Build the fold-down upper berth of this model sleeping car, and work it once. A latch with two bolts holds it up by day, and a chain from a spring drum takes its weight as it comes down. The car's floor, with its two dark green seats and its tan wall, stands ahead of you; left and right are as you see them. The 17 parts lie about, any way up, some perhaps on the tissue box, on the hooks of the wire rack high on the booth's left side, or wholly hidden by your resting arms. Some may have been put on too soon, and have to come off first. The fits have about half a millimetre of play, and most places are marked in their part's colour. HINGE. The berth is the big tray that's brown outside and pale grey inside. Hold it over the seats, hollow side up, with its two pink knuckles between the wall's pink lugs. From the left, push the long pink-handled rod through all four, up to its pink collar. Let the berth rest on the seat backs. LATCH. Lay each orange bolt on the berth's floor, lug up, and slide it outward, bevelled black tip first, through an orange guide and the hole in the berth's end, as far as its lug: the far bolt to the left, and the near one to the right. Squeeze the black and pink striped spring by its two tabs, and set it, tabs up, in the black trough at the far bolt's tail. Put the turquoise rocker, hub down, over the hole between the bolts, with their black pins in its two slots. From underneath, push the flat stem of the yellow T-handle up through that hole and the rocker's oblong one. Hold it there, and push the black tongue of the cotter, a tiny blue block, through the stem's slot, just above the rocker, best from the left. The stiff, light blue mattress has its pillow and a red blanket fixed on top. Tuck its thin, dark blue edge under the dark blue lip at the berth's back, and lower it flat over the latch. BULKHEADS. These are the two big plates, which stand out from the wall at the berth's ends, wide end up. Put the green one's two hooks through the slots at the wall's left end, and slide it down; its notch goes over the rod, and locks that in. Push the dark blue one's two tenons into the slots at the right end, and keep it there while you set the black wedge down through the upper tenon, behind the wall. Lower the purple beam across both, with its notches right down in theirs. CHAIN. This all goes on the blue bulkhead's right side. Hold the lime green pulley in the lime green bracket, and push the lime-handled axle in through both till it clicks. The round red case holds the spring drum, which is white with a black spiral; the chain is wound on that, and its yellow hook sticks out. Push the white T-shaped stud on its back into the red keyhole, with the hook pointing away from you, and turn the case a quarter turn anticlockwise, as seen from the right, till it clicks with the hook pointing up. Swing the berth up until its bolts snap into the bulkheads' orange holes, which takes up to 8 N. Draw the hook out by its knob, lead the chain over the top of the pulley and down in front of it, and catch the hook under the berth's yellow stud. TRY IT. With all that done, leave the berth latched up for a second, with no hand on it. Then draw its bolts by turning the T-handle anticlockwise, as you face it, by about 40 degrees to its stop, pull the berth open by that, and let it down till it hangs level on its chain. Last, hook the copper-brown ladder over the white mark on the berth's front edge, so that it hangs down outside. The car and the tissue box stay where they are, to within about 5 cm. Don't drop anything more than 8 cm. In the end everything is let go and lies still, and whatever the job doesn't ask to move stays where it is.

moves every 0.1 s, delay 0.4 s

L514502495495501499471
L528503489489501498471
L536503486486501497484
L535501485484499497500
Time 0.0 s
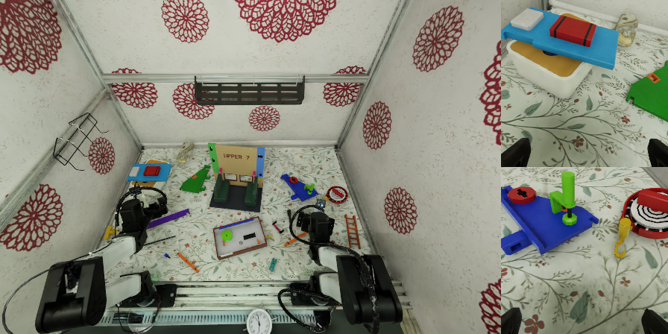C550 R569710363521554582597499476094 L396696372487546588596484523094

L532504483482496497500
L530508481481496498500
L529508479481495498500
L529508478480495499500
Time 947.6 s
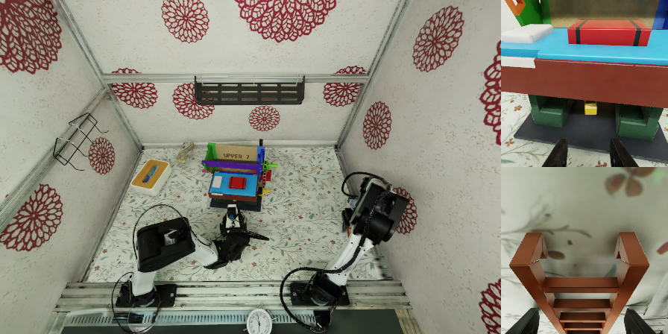C550 R609718348497596473599499485066 L482697363495512599600500505034

hold
hold
hold
hold
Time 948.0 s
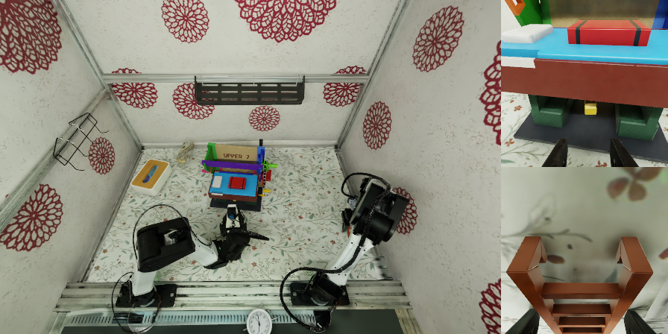C550 R609719348497596474599499487066 L482697363495512599600500505034

R500499500500500500460
R500499500500500500460
R501499500500500500460
R501499500500500500460
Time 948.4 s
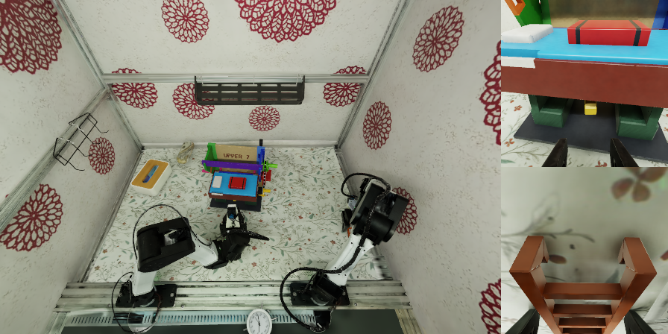C550 R609719348498597474599499488066 L482697363495512599600500505034

R501499500500500500460
R501499500500500500460
hold
hold
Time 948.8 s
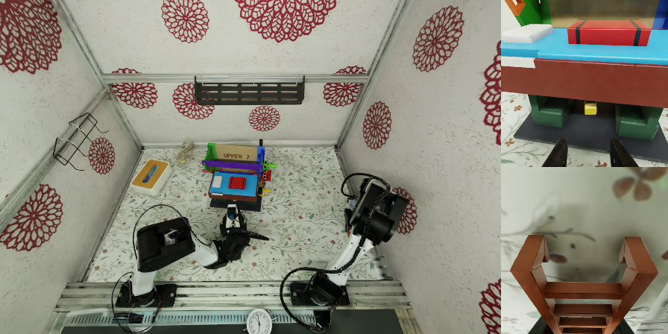C550 R609719348498597474599499488041 L482697363495512599600500505034

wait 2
R500488500
R500477500
R500466500
R499459500
R497470498
R495483495
R494494493497501502490
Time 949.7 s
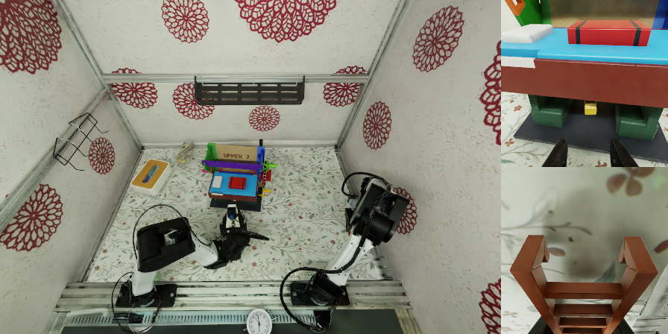C550 R610716348498597474599499488041 L482697363495512599600500505034

R495497495497501502490
R496497497
R497497499
R498498500
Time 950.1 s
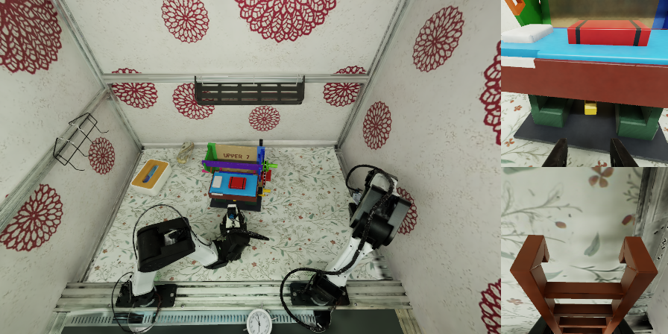C550 R610708349499597476599498488041 L482697363495512599600500505034

hold
hold
hold
hold
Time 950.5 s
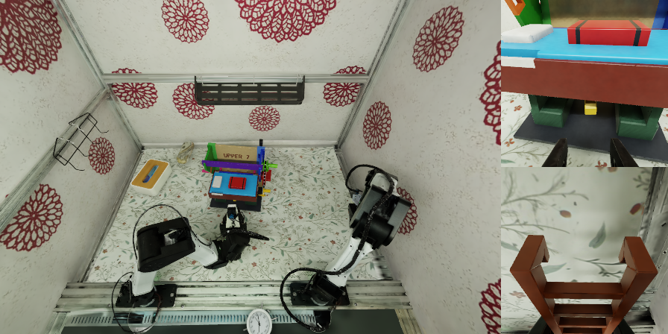C550 R610708348498596474599499488041 L482697363495512599600500505034

hold
R486499499505500500490 L486496498495502500500
R471498496509500499490 L473493496491504501500
R459496493513499499490 L461489495487505501500
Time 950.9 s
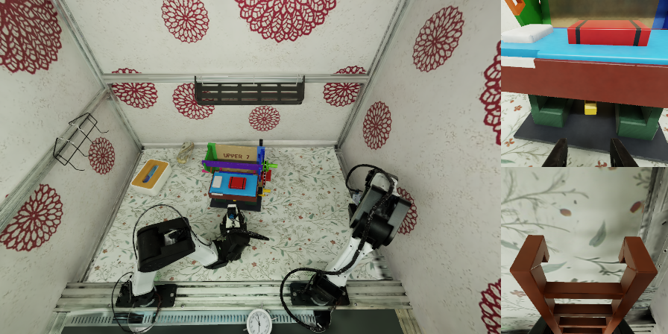C550 R609707348498596473599499488041 L482697363495512599600500505034

R466496499512499499490 L470488498490503499500
R468499505514500499490 L469493498488503501500
R466503505514501500490 L466500496486505504500
R456504502515501500490 L456499494484506505500
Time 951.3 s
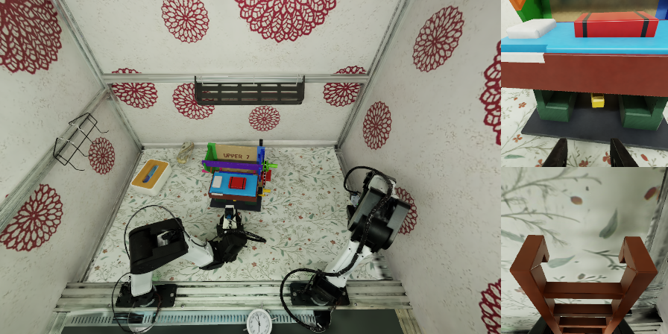C550 R605707345499597476599498487041 L478696362499517599600502501034

R467501504513501501490 L466498496488504503500
R467499507514502500490 L468499494487505504500
R465501508514502501490 L467503492485506506500
R456502504515502501490 L457501491483506506500
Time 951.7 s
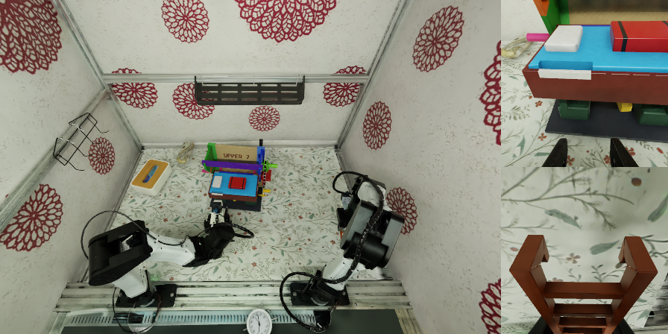C550 R593705343501599486599497489041 L468692361503527596600501497034

R466501506513502501490 L467500492487505505500
R467500508513503501490 L468504491485507506500
R465501508513503501490 L466508489483508508500
R457502507514503501490 L458503489482508508500
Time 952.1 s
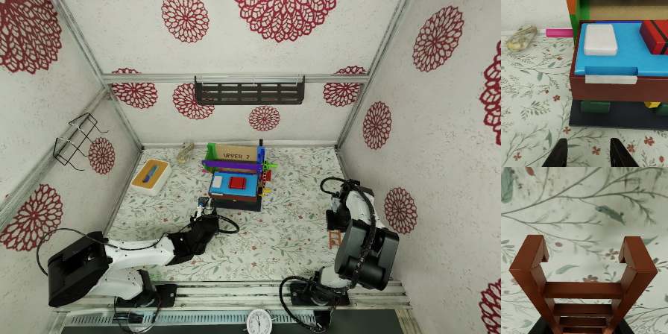C550 R582703342503600499599497490041 L458688360506538592600500493034

R467501506512503501490 L470500489487508506500
R469500509513505501490 L473499488486509505500
R467500510514505501490 L472495489485510505500
R460500510515504500490 L464488490485509504500
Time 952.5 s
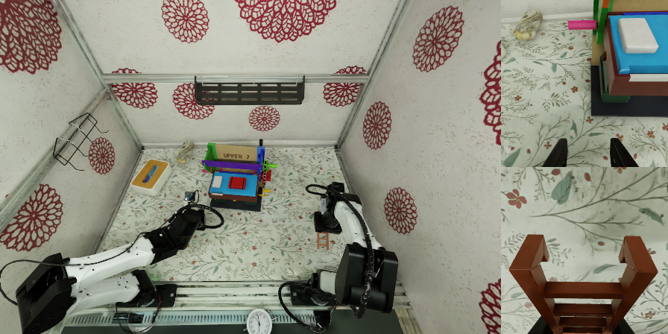C550 R570702342504599510600497491041 L446686359508549587600501490034

R471499510513505500490 L476488491489510503500
R473498513513507499490 L479491488488512503500
R470498514514507499490 L476494487486512503500
R461498513516505499490 L467488488486511503500
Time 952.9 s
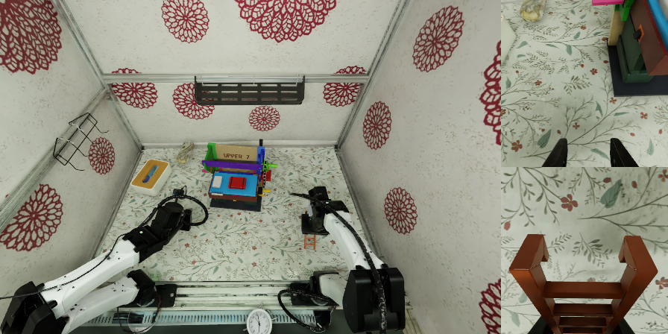C550 R557701342502598521600499492041 L435686357509561579599503487034

R472499513514506500490 L478487489490510502500
R474498515515508500490 L494493490494511501500
R471497516516508499490 L505498490496510500500
R461497516517506499490 L505497494499507500500
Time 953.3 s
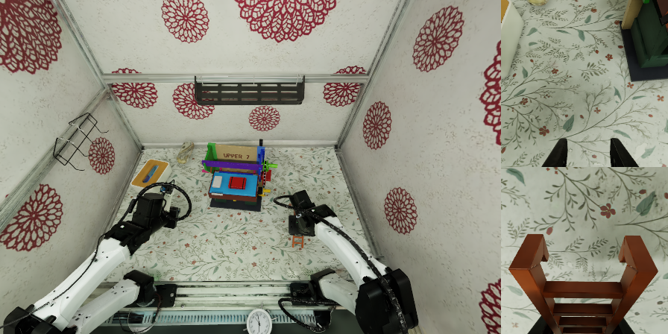C550 R545700343503595531600499493041 L424683356510571570598503482034

R470496516515506500490 L502494497501504500500
R469491520517507501490 L501492500
R464487522519506502490 L500492500
R455487522521505501490 L499492501
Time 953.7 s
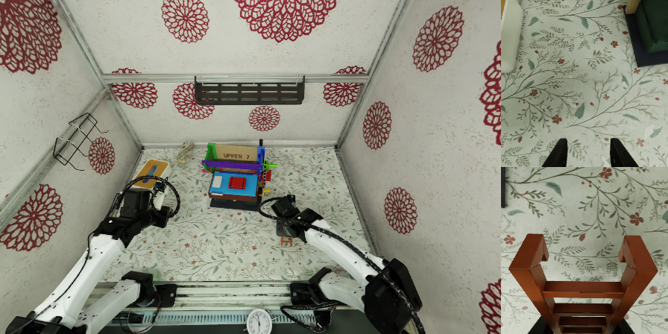C550 R535699343504591540600499493041 L420683354514577563597503476034

R465489519517505502490 L499492501
R466489520518506502490 L499494501
R464488520519505502490 L500497501
R455487521520504502490
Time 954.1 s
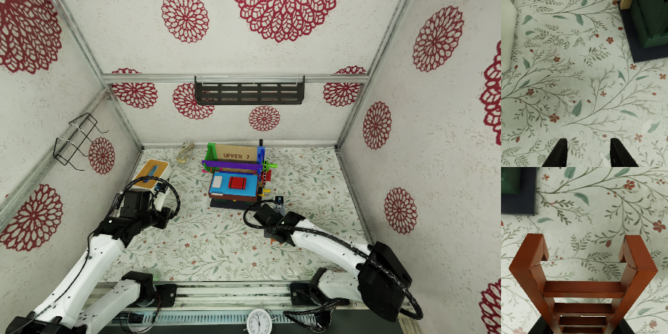C550 R524699345507587549600497492041 L420683353515577562596503473034

R464489518517503502490
R466488519517504503490
R464488520518504502490
R456488520519503501490
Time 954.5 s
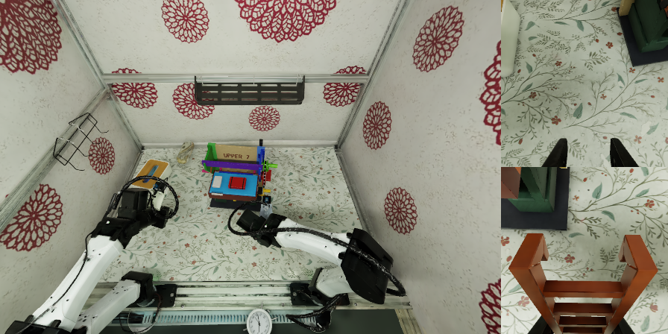C550 R513698347508580559600497491041 L420681353516576563596503473034

R464491517516503501490
R466490517517503501490
R465489519518503501490
R457489520519502501490
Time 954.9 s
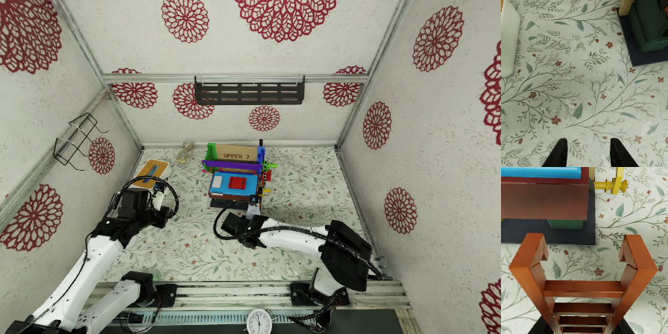C550 R502696350509573568599497490041 L420681353516576563596503473034

R467491516516502501490
R468490517516502501490
R466490518517503500490
R466491517516502500490
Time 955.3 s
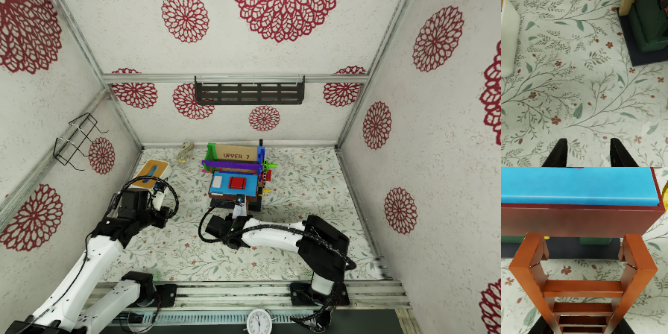C550 R490694354510565576599498489041 L420681353516576563596503473034

R466493516516502500490
R470493516515502499490
R476493514513502500490
R479496515512501500490
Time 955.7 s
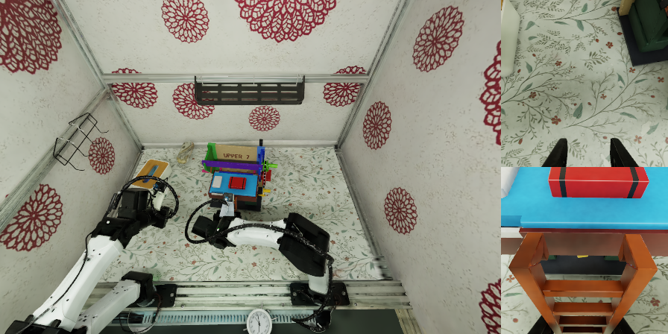C550 R479692358510556582599499489041 L420681353516576563596503473034

R482499515511501498490
R482501516511501498490
R487504517509501498490
R494506515507501499490
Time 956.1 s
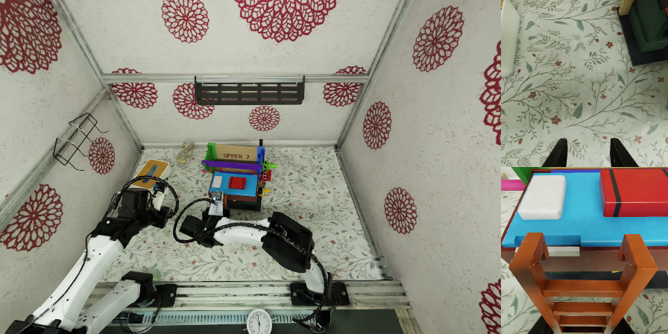C550 R470691362510548587599501488041 L420681353516576563596503473034

R497506514506501499490
R499507515506501499490
R501509515505501498490
R502512514505501498490
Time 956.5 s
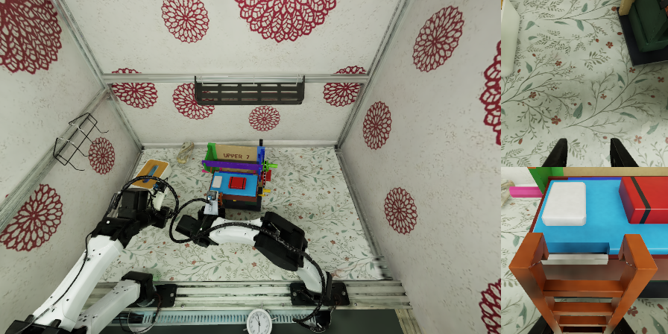C550 R466692365510544589599500489041 L420681353516576563596503473034

R503514513504502498490
R503514512504502497490
R503512509503502497490
R502509507503501498490
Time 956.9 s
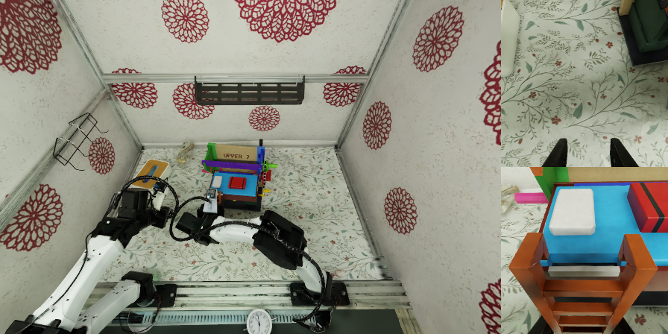C550 R465692367509542590599502489041 L420681353516576563596503473034

R502507506503501498490
R502507506503501498490
R503508505503502498490
R504508505503502498490
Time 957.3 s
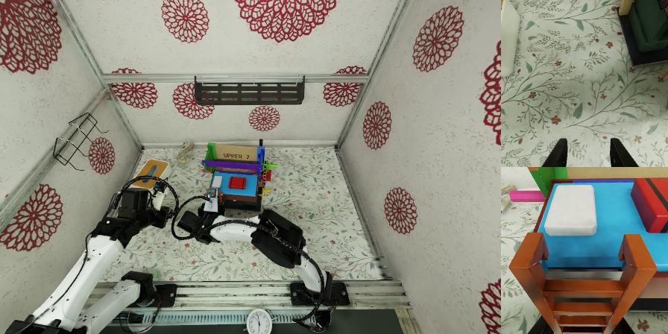C550 R465693369509542590599501489041 L420681353516576563596503473034

R503506503502501498490
R502502502
R500498501
R500497500
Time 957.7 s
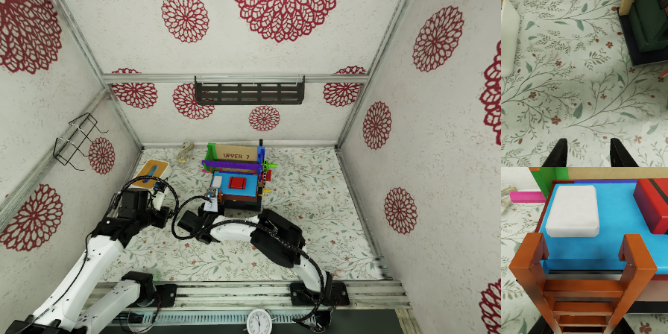C550 R465694370510541591599501489041 L420681353516576563596503473034

hold
hold
hold
R501500502501499500490
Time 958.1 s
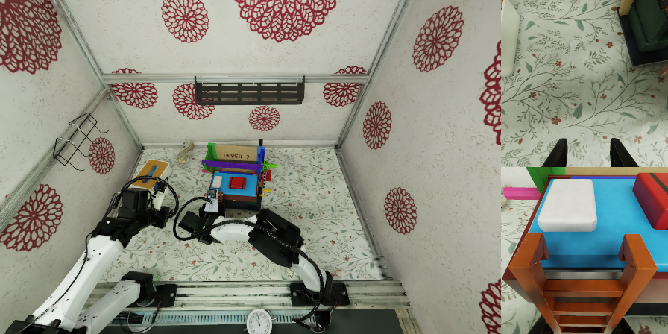C550 R465696371511539591599500488041 L420681353516576563596503473034

R502501505502498499490
R502500506
R500497506
R498496504502499502490
R498498503
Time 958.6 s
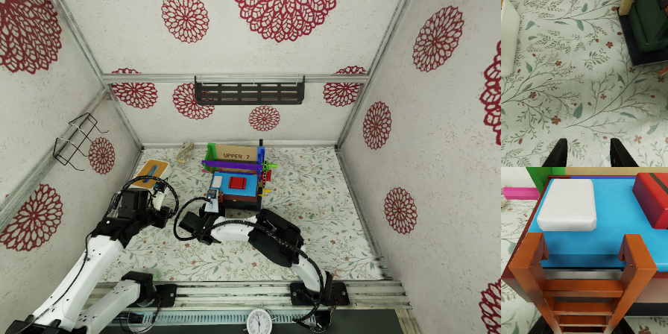C550 R466696371511539591599499489041 L420681353516576563596503473034

R498499503
R498499503
R498499503
R498499503
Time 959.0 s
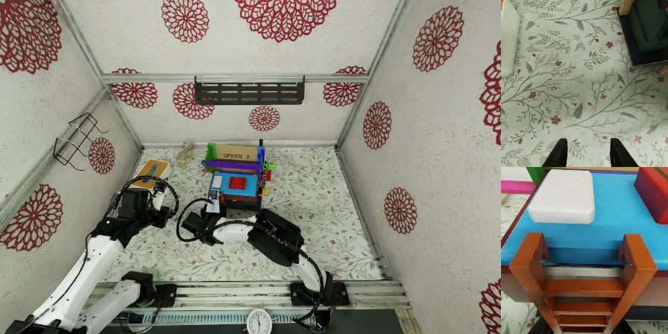C550 R467698372510538592599497490041 L420681353516576563596503473034

R498500503
R498499502
R498500502
R499500502
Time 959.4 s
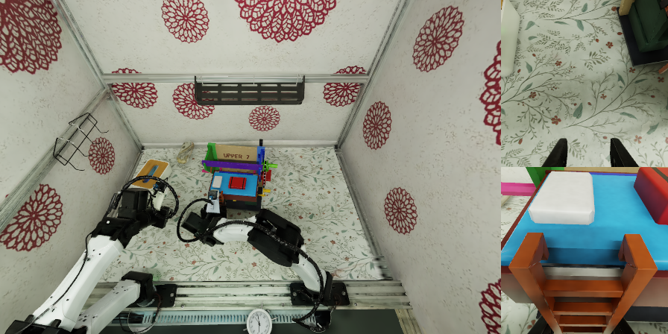C550 R467698372510537592599498490041 L420681353516576563596503473034

R499500502
hold
hold
hold
hold
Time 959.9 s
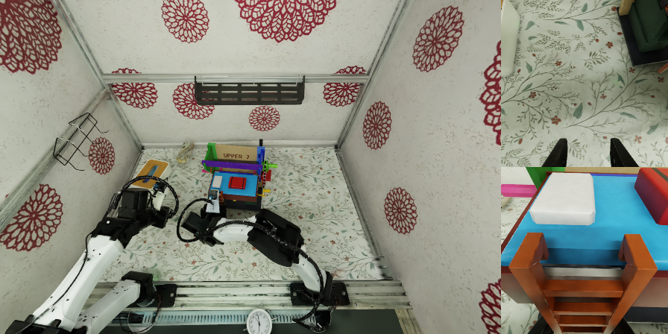C550 R466697372510536593599498490041 L420681353516576563596503473034

R499501501
R499501500
R500502499
R500502499
R500503499
R500504499
R500505499501500500490
R500506499
R500506500
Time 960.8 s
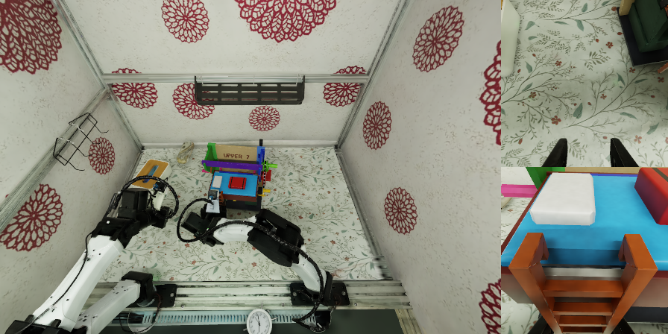C550 R466697372510536593599499490041 L420681353516576563596503473034

R500507500501500499490
R500508500502500498490
R500508501
R501508501
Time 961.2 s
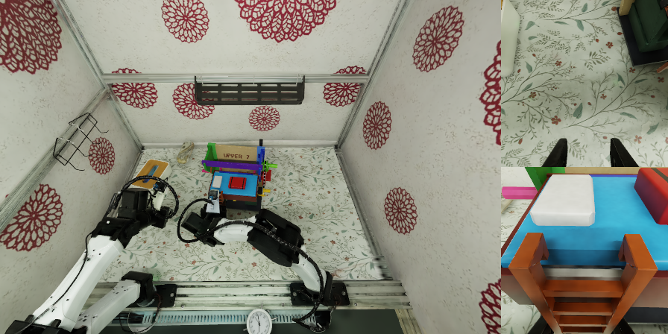C550 R466697372509535593599500490041 L420681353516576563596503473034

R501508500
R500508499
R500508499
R500508499
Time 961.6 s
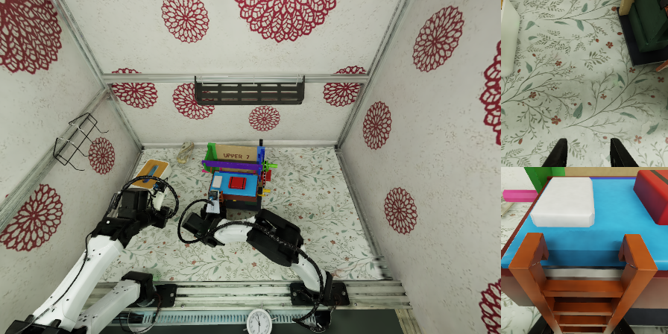C550 R466697373509533594599501490041 L420681353516576563596503473034

R501508499
R501508499
R500508499
R501509499
R501508499
R501509498
R501509498
R501509497
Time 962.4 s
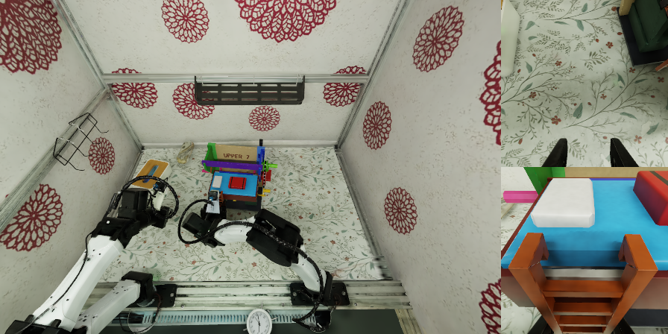C550 R466697373509533594599501490041 L420681353516576563596503473034

R501509497
R501510497
R501510496
R501510496
R501510496499499497490
R501510496499499497490
R501509496499500497490
R500506496
R500501496
R499500497
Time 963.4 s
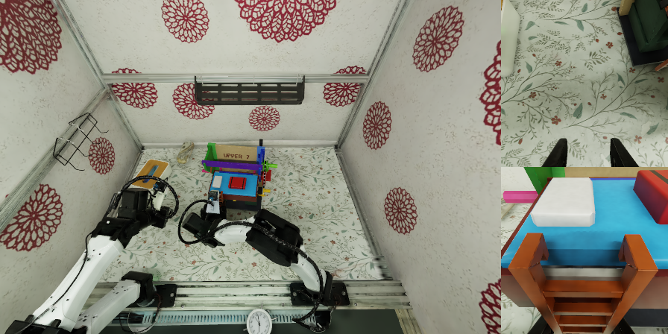C550 R466698373509532594599501490041 L420681353516576563596503473034

R500500497
R500500497
R499500497
R500500498
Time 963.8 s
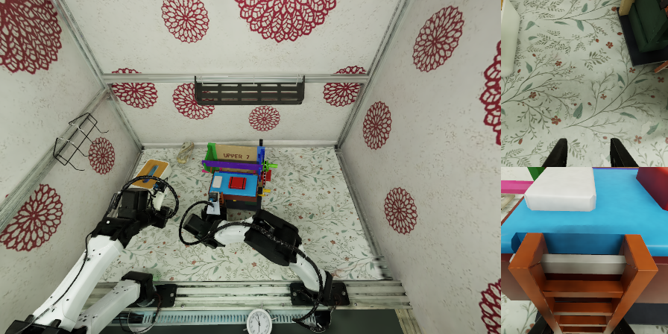C550 R466700373510533594599499490041 L420681353516576563596503473034

hold
R500500500
R500499501
R500499501500500500519
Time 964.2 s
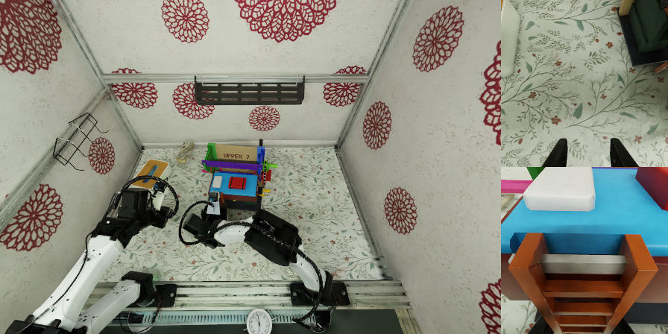C550 R467700372510533594599499489041 L420681353516576563596503473034

R500499501500500500519
R500499501500500500518
R498496501
R497494502502499503500
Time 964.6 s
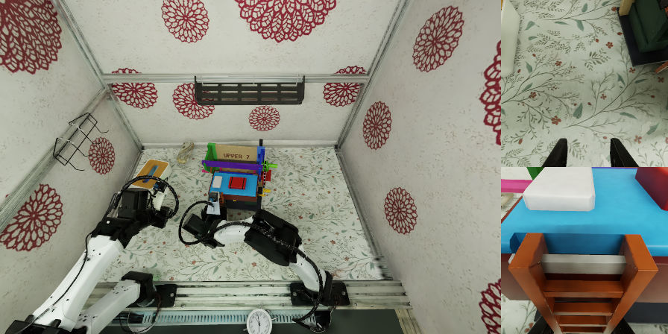C550 R467700372511533594599498489042 L420681353516576563596503473034

R496493502502499504500
R496493502502499503500
R498489489
R499484477
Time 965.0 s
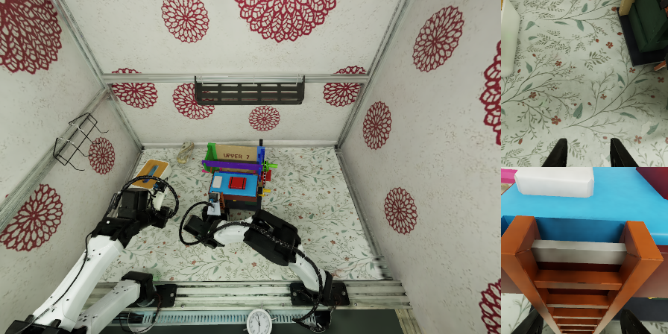C550 R467701372512534593599495489059 L420681353516576563596503473034

R501481469
R503475468
R506473474502503502500
R509477486502504502500
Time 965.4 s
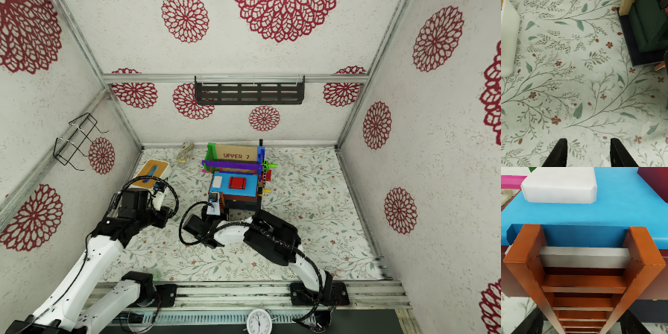C550 R466701372510534594599497490059 L420681353516576563596503473034

R508478490503504502500
R506478491503503502500
R504475490503503503500
R502474490504502503500
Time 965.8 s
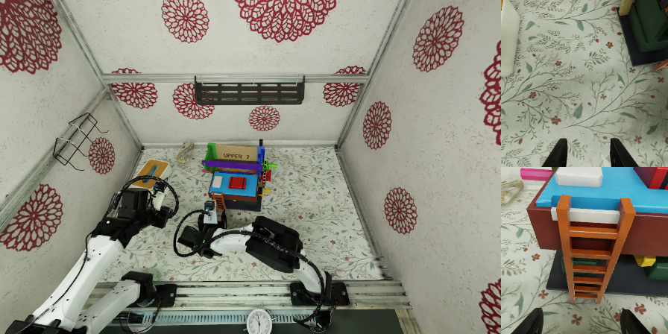C550 R465699361508535593600496493059 L420681353516576563596503473034

R502474491504502503500
R503475492504502503500
R503475492504502503500
R502475493504502503500
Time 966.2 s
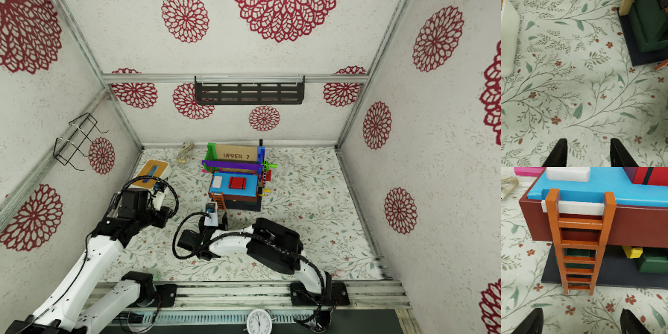C550 R466698359510536593600495491059 L420681353516576563596503473034

R502476496504502503500
R502477499504502503500
R502479500504502502500
R502479500504502502500
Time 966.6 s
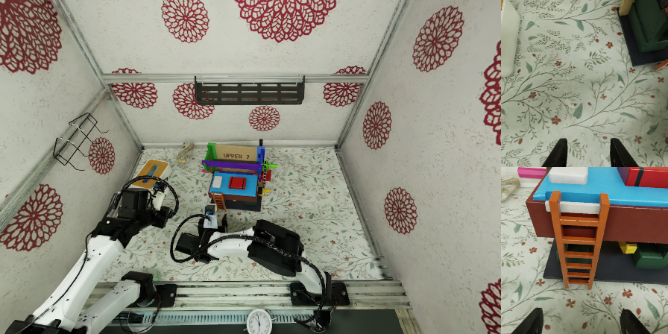C550 R466697356510537593600496491059 L420681353516576563596503473034

R501479501504501503500
R501482500504501503500
R501488500503500502500
R500496500
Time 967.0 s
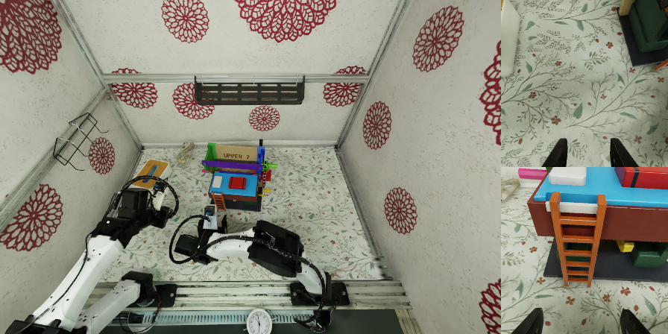C550 R467696355510536593599496491059 L420681353516576563596503473034

R500502500
R500504500
R500504500
R500504500
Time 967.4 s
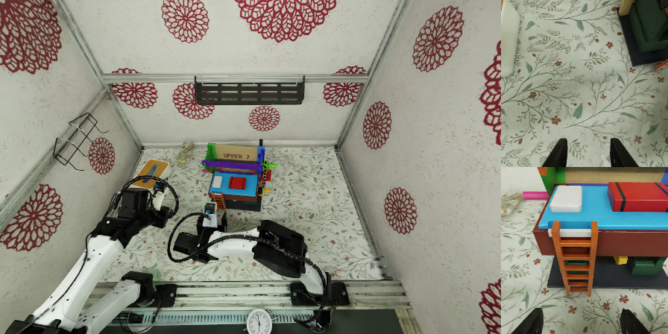C550 R467690355510533594599500489059 L420681353516576563596503473034

R501504499
R501504500
R501504500
R500502500
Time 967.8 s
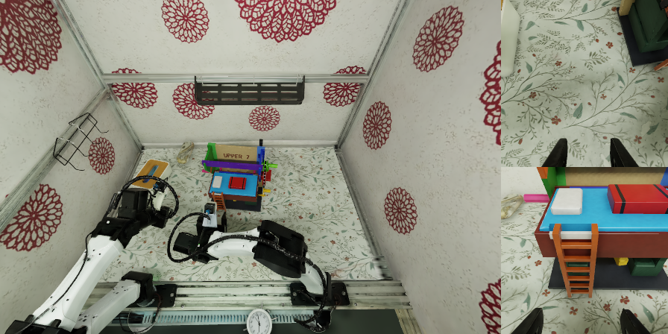C550 R466690355510533594599500489059 L420681353516576563596503473034

hold
hold
hold
hold
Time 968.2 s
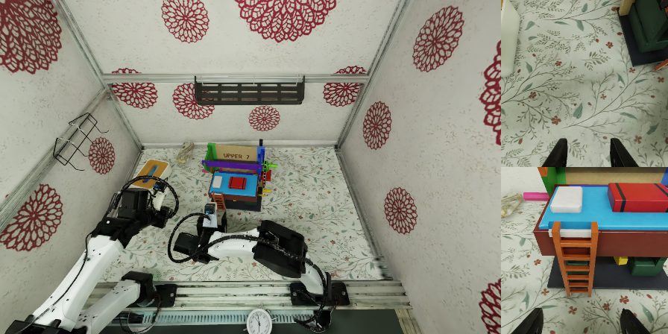C550 R467691355510533594599500490059 L420681353516576563596503473034

hold
hold
hold
hold
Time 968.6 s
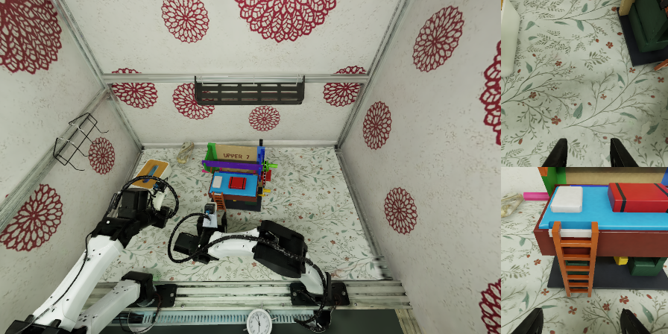C550 R467691355510533594599499490059 L420681353516576563596503473034

hold
hold
hold
hold
